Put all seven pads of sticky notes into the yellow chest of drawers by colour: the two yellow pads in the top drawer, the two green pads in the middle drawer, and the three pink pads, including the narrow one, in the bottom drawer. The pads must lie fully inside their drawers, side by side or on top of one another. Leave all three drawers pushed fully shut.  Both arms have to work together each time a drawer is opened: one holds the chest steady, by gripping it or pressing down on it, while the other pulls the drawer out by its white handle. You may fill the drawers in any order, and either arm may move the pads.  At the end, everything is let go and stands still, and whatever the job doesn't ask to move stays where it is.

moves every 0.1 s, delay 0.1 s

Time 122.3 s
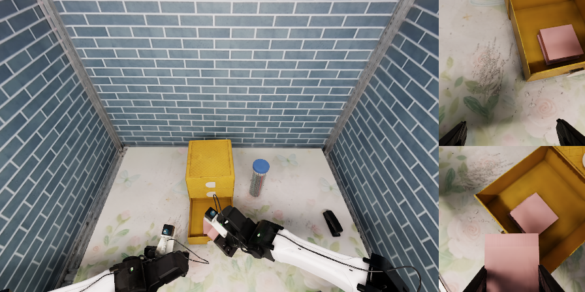C547 R499690318457584533560500580049 L460697306513577562599498483093

R484510532499488498490
R483516532499489498490
R483520532499490498490
R482522531499490499490
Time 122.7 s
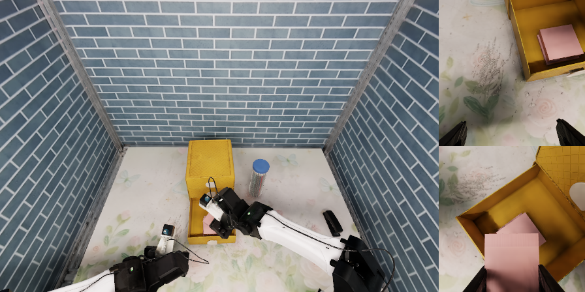C547 R495691331456584530555499584049 L460697306513577562599498483093

R484529528499491499490
R485535525500493500490
R488532515499494500490
R491532510499495500490
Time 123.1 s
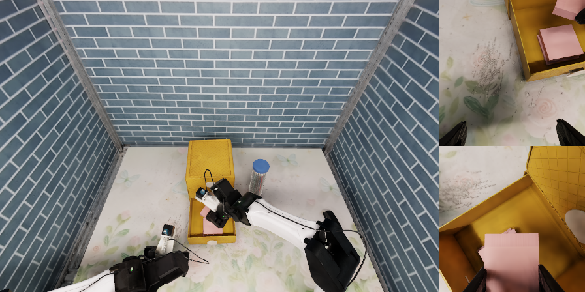C547 R492699341455585528551498586049 L460697306513577562599498483093

R492530507499496500490
R495531504499496500490
R498535499498497499490
R502532495497497498514
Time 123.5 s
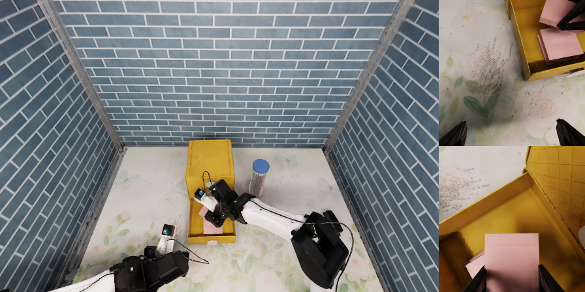C547 R490705344455584528550498587049 L460697306513577562599498483093

R504528492496497497513
R504523493496497497510
R504521492496498497500
R505521492495498497500
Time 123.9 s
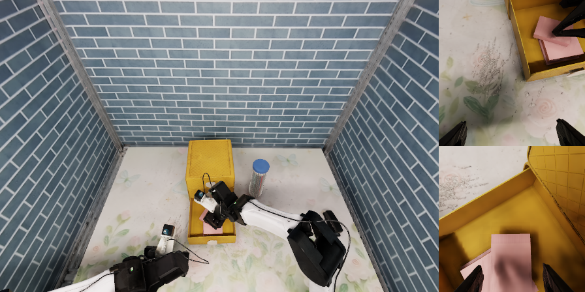C547 R489707345454584529550497587061 L460697306513577562599498483093

R505522492495498497500
R509515488494498495500
R512508485492498494500
R517494482493498494500 L512503501501500498500
R520478481494498495500 L524506502502500496500
